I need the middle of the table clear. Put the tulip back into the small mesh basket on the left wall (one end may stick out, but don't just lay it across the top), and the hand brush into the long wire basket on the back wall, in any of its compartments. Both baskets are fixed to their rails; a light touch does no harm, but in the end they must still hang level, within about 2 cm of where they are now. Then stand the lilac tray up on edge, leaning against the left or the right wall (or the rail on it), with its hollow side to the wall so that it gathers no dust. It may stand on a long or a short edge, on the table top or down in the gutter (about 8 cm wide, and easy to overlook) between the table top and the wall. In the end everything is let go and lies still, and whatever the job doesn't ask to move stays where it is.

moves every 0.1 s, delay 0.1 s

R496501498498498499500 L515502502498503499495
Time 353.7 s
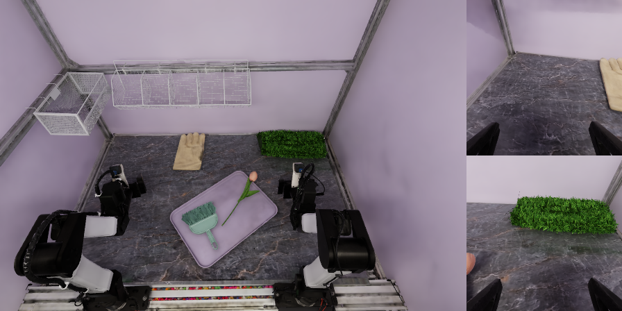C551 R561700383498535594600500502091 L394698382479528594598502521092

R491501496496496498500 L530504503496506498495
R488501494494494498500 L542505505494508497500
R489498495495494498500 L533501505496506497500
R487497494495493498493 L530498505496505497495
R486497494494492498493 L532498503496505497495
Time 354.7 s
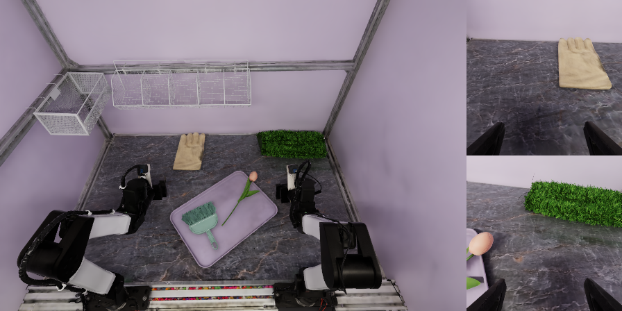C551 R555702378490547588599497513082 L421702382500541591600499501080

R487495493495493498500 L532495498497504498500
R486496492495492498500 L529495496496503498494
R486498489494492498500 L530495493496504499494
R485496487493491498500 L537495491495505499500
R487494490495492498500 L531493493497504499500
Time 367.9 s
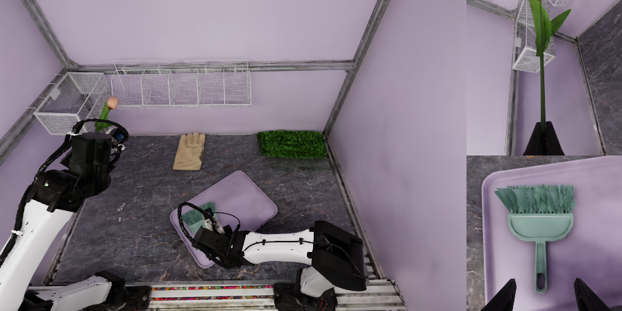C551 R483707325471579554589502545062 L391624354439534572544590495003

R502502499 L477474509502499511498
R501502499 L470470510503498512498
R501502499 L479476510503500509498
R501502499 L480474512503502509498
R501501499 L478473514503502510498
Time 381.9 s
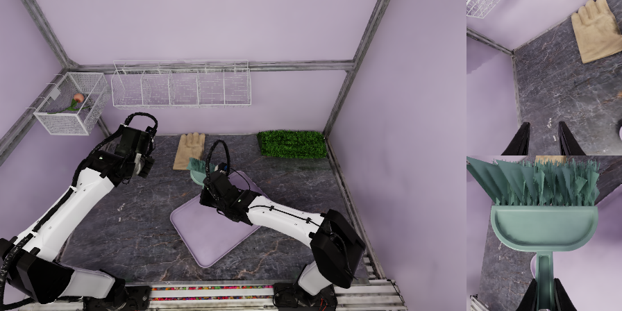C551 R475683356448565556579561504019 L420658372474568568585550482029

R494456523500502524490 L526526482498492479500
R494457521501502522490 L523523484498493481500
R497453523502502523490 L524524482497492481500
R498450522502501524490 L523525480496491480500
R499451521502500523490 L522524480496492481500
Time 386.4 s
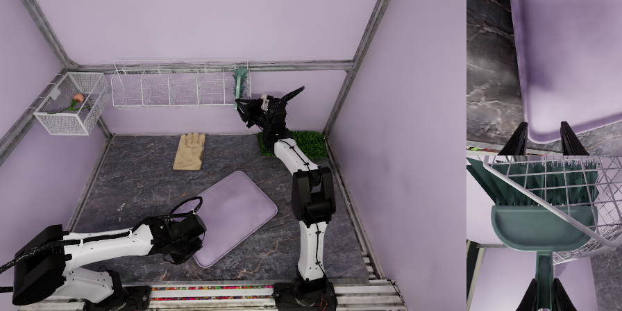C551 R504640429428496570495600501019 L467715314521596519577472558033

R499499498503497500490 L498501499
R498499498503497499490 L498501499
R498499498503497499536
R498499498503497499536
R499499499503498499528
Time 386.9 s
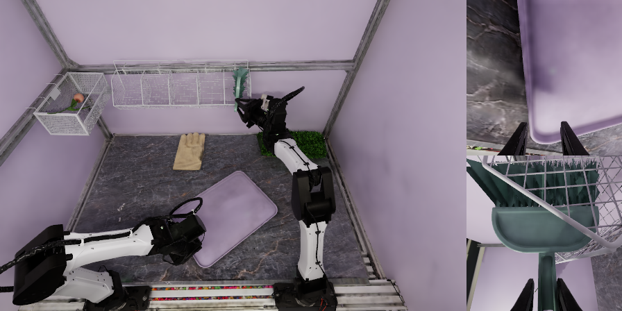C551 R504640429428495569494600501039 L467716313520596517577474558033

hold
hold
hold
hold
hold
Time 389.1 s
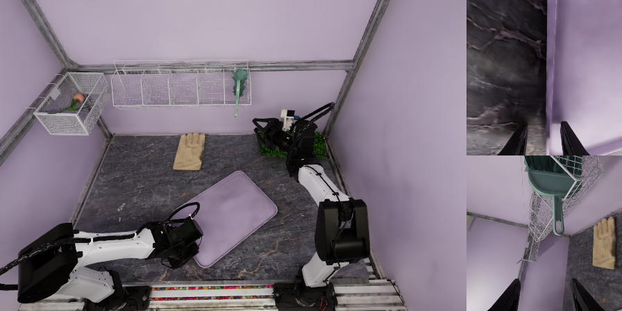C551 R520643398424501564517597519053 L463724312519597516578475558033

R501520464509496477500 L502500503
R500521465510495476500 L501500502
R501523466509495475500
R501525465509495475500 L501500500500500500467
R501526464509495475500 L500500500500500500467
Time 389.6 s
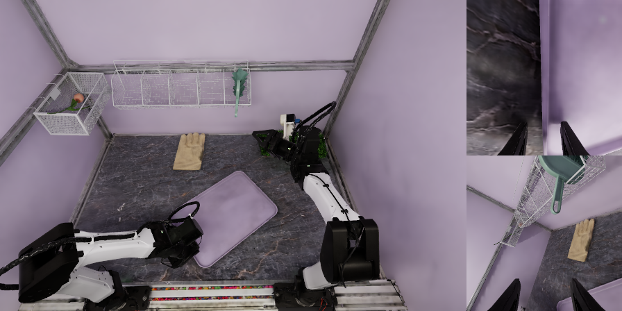C551 R521646388423513562542584534053 L464724313520597516578474557023

R501527464509496475500 L500500500500500500487
R501527465508496475500
R501527466508497474500
R500527465508496474500
R500528464508496474500
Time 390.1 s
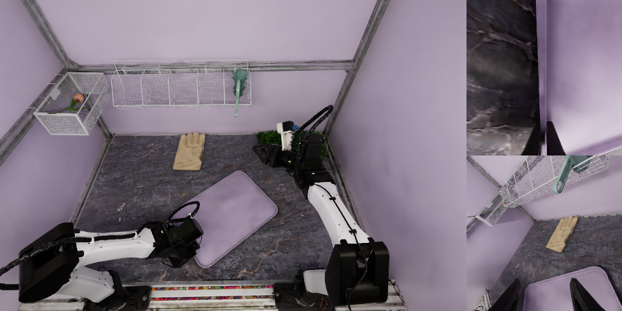C551 R522651378426526562562561549053 L464724313521596517578473557005

R501529465508496474500
R502529465508496474500 L497489507501501500496
R502529466508497474500 L494479515501502499496
R503529466508497474500 L492469522502503498496
R503529466508497474500 L492461526503504497496
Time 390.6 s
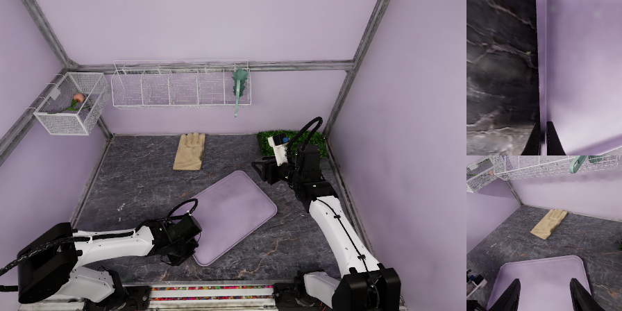C551 R521656368433537564574531560053 L462722315520597516579474556005

R504528468508497474500 L494459528504506495496
R504529469508498474500 L495459530504508494496
R503529473508498474500 L494461531503510494496
R503529475508498474500 L494462533503511493497
R502528480508499474500 L496462536504514492497
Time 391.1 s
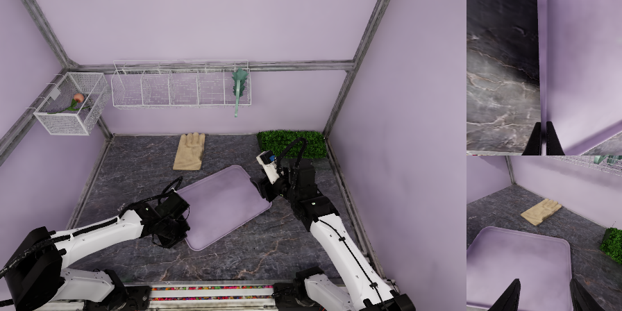C551 R520662358441545567575498567053 L456711326523596514581473553004

R502527482508499474500 L499461540505516490497
R504523487505501481500 L506469532506514491497
R505522489505501481500 L507468533507515490497
R504522488507501479500 L506466535507516489497
R503519488505501483500 L509468531507514489497
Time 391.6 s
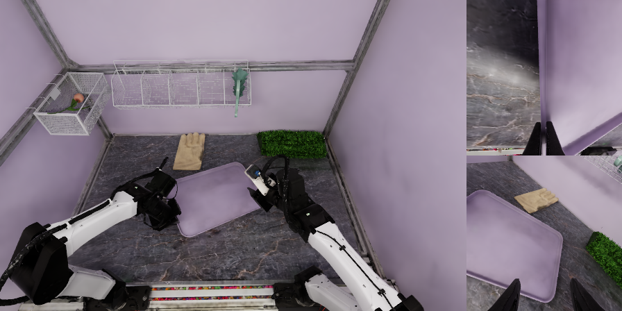C551 R518667354451551571568471568053 L450704335527596509585472545004

R504518489506501482505 L507465538509513488497
R505517490508501481505 L508461540509515487497
R504516491506501485500 L511465534508513487497
R503516490507501483500 L509463538509514487497
R504514492510501482500 L507462537509515486497
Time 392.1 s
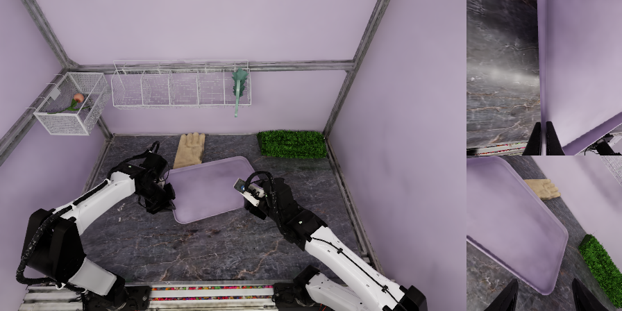C551 R515671350459554574556452567058 L446698346531595505588469536004

R503512492508501485500 L510466531508513487497
R504513492509501484500 L512472523509510488497
R504512493511501482500 L516477511508508489497
R501515490512500479500 L517480508507506489497
R502517490512500477500 L518479511507505489497
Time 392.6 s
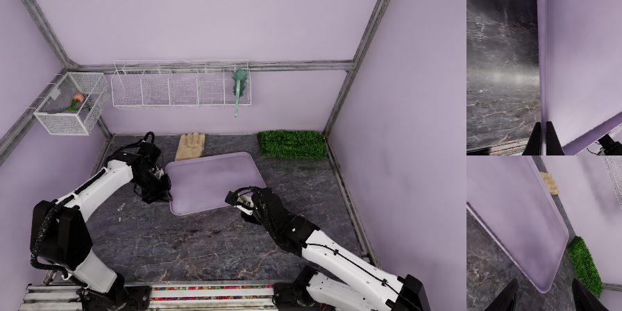C551 R512675346467552579539432562058 L443694351534594501590467528004

R503516492513501476506 L518479513508504490497
R504515492514501476506 L517481513508503490497
R504514493514501477500 L513486510506502492497
R506512494513502480500 L509491506504501495497
R507509496511503483500 L505494503502500497497
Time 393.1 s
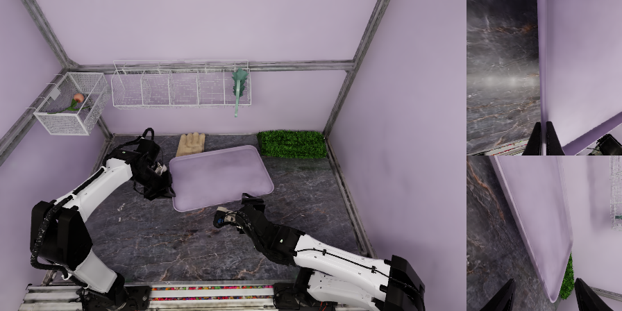C551 R509679343476548584516416552063 L447690354541591505588459524004

R508506498508503488500 L502495502
R508505497507503489500 L501497501
R507508495507502489500 L500498500
R505511493507501487500 L500498500
R506512494507501487500 L500498500
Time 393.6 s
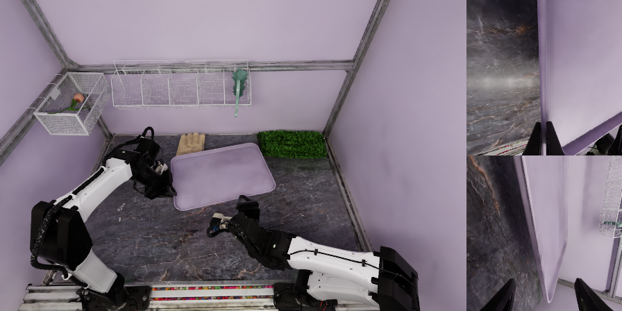C551 R508680342482543589502410544063 L447689355543590506587457523004

R507508496505502491500 L500498500
R509505497504502495500 L500498500
R509504498503503497500
R509505497502502498500
R508506497
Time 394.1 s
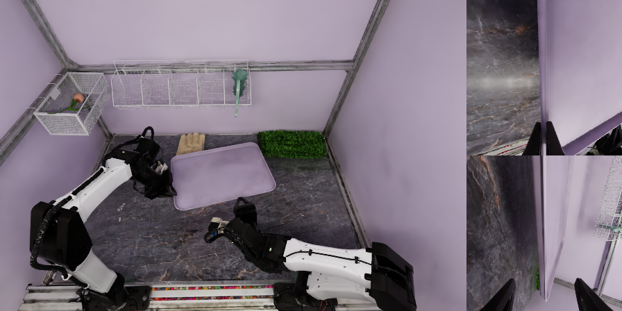C551 R507681341485540591495408540063 L448689355543590506587456523004

R508506496
R507504497
R505500498
R504500499
R502501499
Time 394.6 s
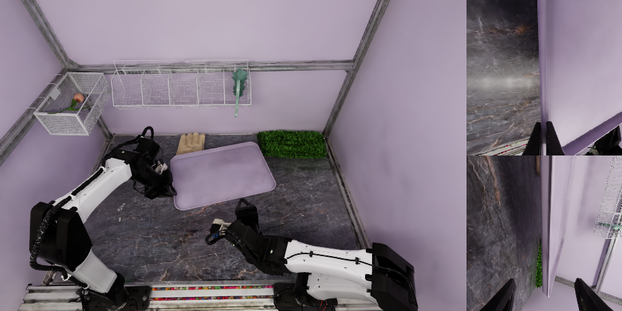C551 R509682341487539591494408538063 L448689355543590506587456523004

R501503499
R500502499
R501502500
hold
hold
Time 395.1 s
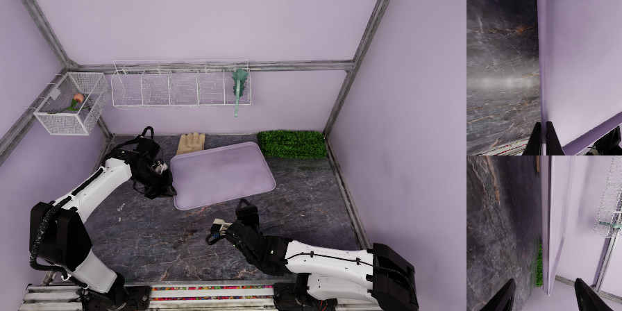C551 R509683340487539591494408538063 L448689355543590506587456523004

hold
R498507514
R497512526499499499500
R494513530
R489510528500496500500
R485504524501494502500
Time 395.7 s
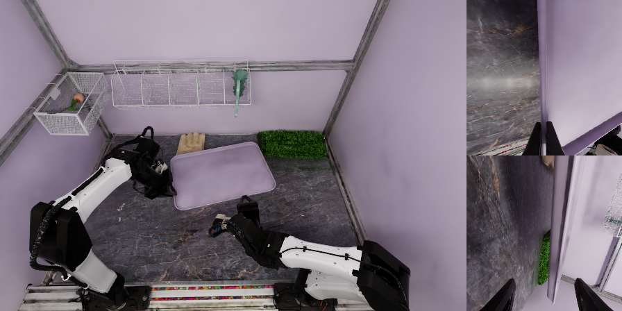C551 R511688347492542591492409541063 L448689355543590506587456523004

R485502522501495503500
R487501520501496503500
R488498513502496503500
R488495512502496503487
R489494512503496503487
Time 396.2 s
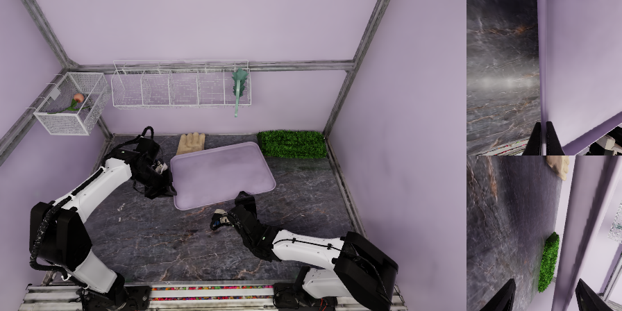C551 R509691353490543590491410542061 L448689355543590506587456523004

R491496514502497502492
R491496514502497502500
R490496514502497503500
R489494514502498503500
R490493511503498503500
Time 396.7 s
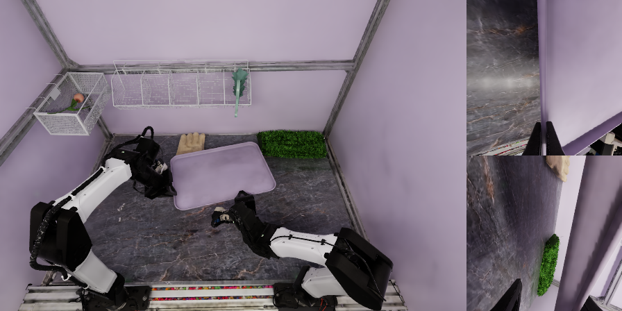C551 R509693356489543590490410542050 L448689355543590506587456523004

R490490509503498503500
R490488508503498504500
R491489508503498503500
R492489507503498503500
R492489507503498503500
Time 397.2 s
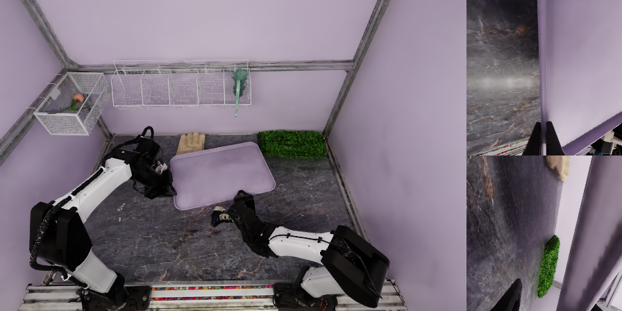C551 R508694357489543590490410542050 L448689355543590506587457523004

R493490506502498503500
R494493504
R497497502501499501460
R499501500500500500460
R500502500500500499469
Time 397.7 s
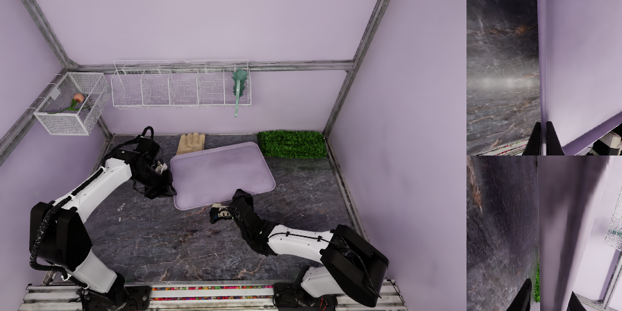C551 R506691359486540590493408539022 L447689355543590506587457523004

R501503499499500499488
R501503499499500498489
R501503499499500498489
R501503499
R501503499
R501502499
R502503499
R502502499
R502503499
R501503499
R502502499
R502502499
R502502499
R502502499
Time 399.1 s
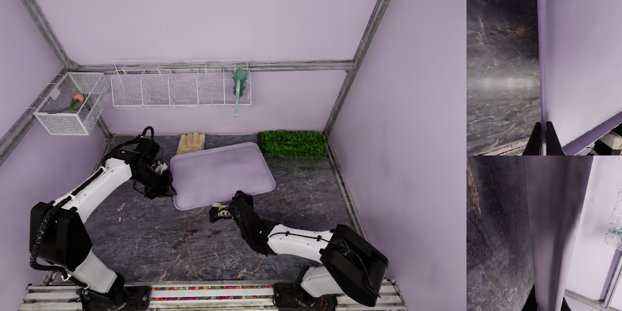C551 R506691359486540590494408540012 L447689355543590507587457523004

R502502499
R502502499
R501502499
R502502499
R502502499
R502502499
R502502499
R502502499
R502502499
R501502499
R501502499
R502502500
R502501500
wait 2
L500500499500500500523
L500500499500500500523
L499501499500500501517
R493487505504501509490 L493505498499499504500
R486473511509502517490 L490510496497499506500
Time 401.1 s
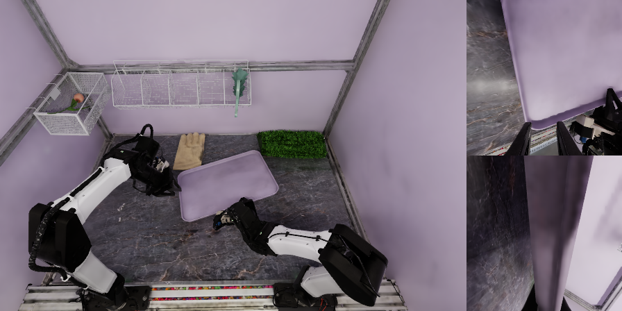C551 R510699356492550586477415547012 L450686356548587509585451521025

R484468512510502519490 L490511495497499507500
R484469512510502519490 L482500492498499506500
R485471511509502517490 L473488490500500505500
R487473510509501514490 L472481490501500504500
R503475506507502516490 L467478488504500503509
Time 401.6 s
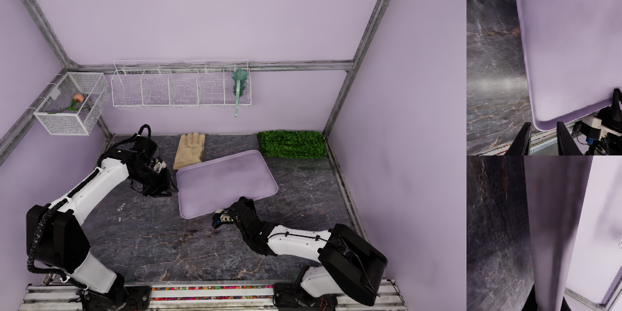C551 R509697357490547587484412546012 L446685355545589508586454522025

R521478501506503519490 L465481486506501502509
R535483496504503520490 L463486484507502502505
R543492492502503519490 L461493480507502502508
R541500490500502517490 L461499477506503502508
R536504489499500515490 L462500478506503501505
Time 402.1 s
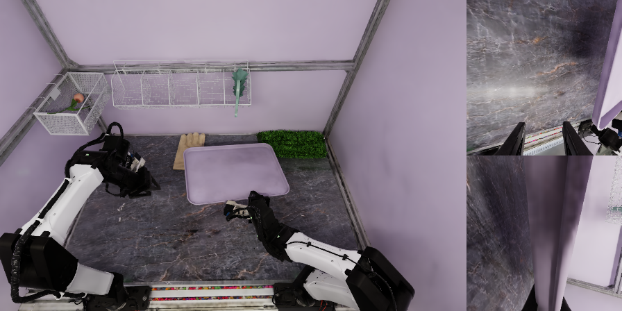C551 R521688357486538592509408539012 L431676351543588520586454519039

R535506487498499515490 L464499479507504500509
R534508487497498515490 L465499479508505499508
R533510486496497515490 L467499478508506499500
R531512486495495515490 L481501484505506499500
R528514485494494515490 L495503490502507498500
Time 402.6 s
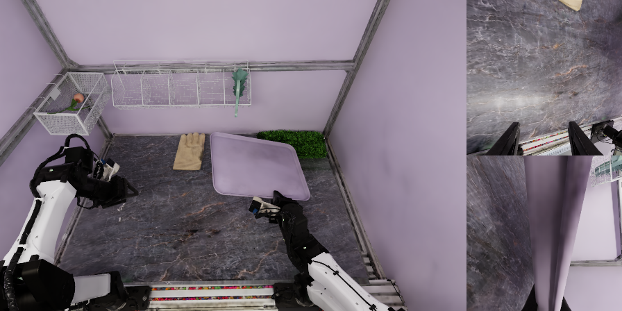C551 R541684355487530594533412533012 L414674344540586531587454516049

R524515485494492515490 L504505494500506498500
R521515486494491517490 L505506496499504497500
R519515488495490519490 L505506496498503497500
R511513490496488518490 L504505497498502497500
R509511493497487520490 L503504497498502498500
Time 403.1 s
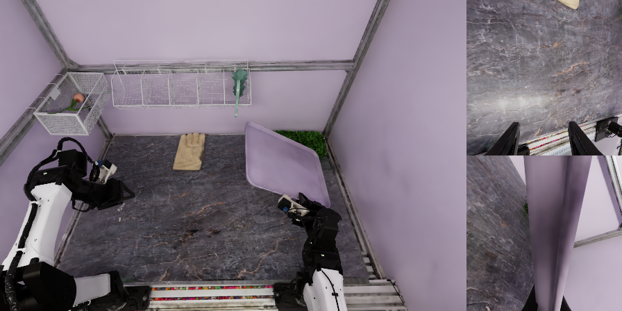C551 R562683351491528596554421528012 L413674343542585531588453511049

R510508496498487522490 L502503499
R502503498501487518490 L501503499
R505494503504490518490 L500503500
R507486507507490519490 L500502500
R515482511508491522490
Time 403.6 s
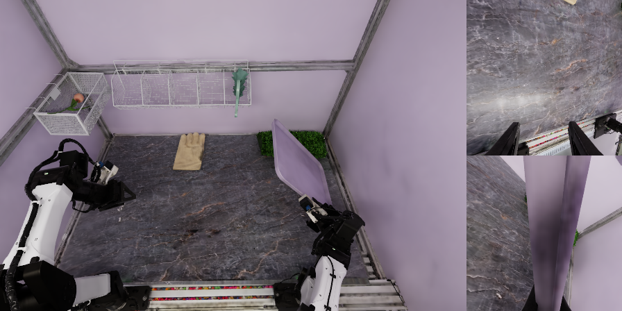C551 R572688351485531594573440531012 L414675342544585529587452510049

R524482513507495523490
R523482513508495523490
R521480512509495522490
R521480512508495522490
R523482512507495523490
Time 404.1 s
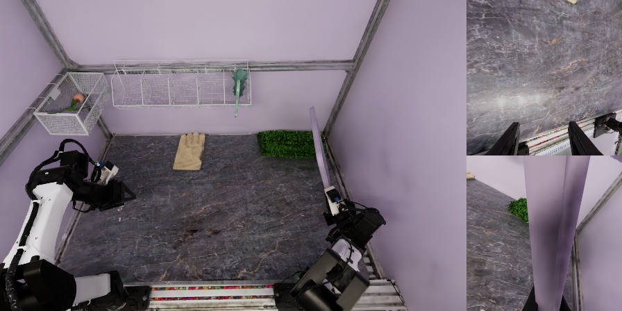C551 R589686356483521596592469523012 L414675342544585529587452510049

R523485511506496524490
R524489510505496524490
R522493508504497523490
R521496507503496521490
R511498504503495514490
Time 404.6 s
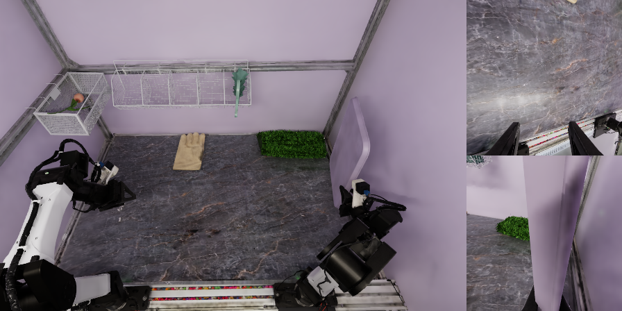C551 R602683361483512598598496517012 L414675342544585529587452510049

R508502502503495512490
R506506500503495511490
R505507500502495509490
R505508498502496507490
R502507498502496505490
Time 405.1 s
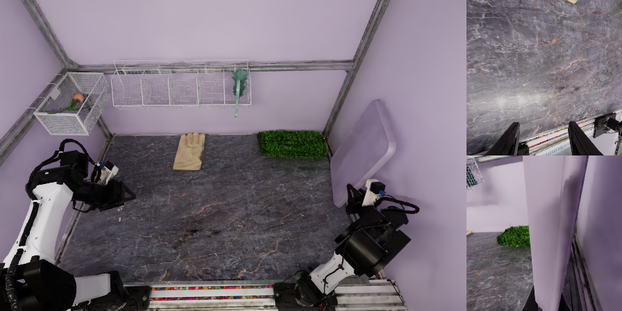C551 R608684363483506598598515516012 L414675342544585529587452510049

R501508497502495503490
R501510497501496503490
R499509497501496501490
R499508497501496501490
R502509497501497503490
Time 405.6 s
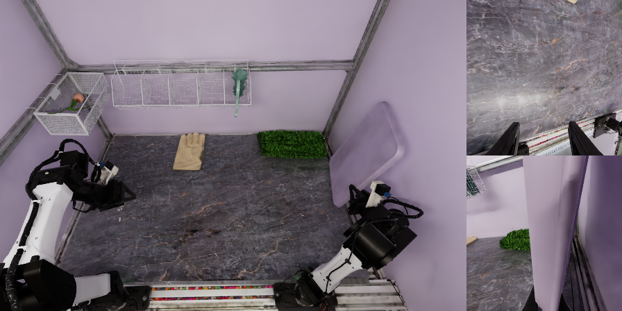C551 R611686363481503598596521518012 L414675342544585529587452510049

R504511496500498504490
R502511497500499503490
R501510497
R501509497
R502510497
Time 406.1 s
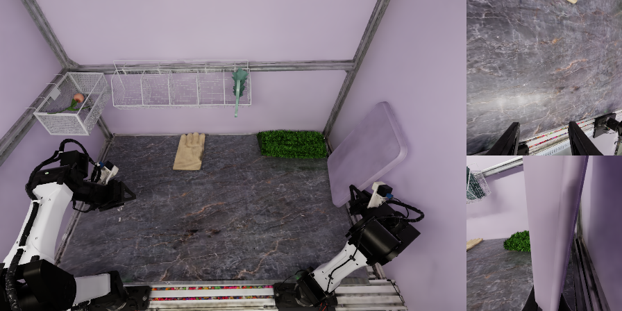C551 R611686363477500597595523522012 L414675342544585529587452510049

R502511497
R502511498
R501509498
R500507498
R500505499
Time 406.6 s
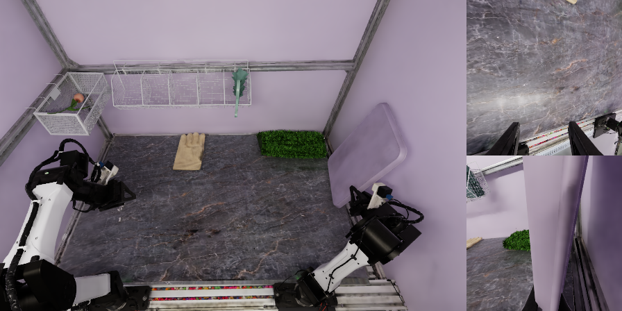C551 R611687362477500597595522522012 L414675342544585529587452510049

R500505499
R500505499
R499504499
R500503500
R500502500
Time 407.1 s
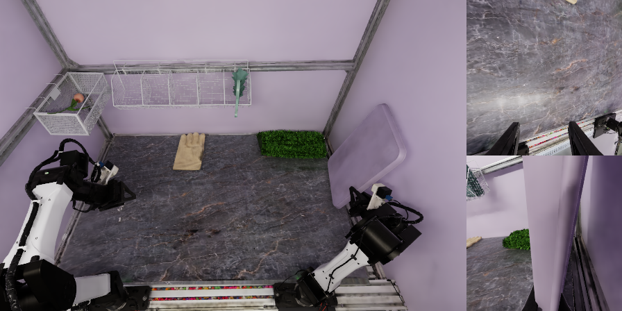C551 R611688362478501597595522522012 L414675342544585529587452510049

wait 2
R501502500
R501504500
R501504500499500501540
R501503500499500501540
R499502500499499501535
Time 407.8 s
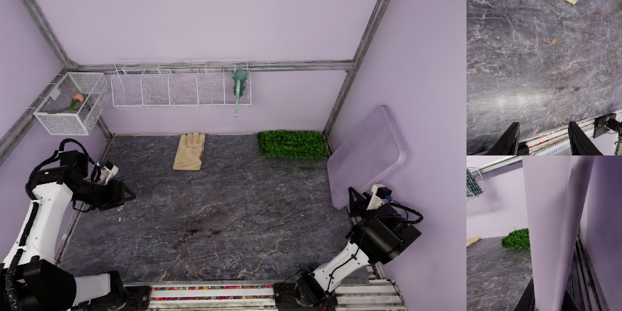C551 R612688362480501598595523520036 L414675342544585529587452510049

R495502501499497501508
R494502501499496501500
R493502501499496501500
R493502500500496501500
R494501500500496500500
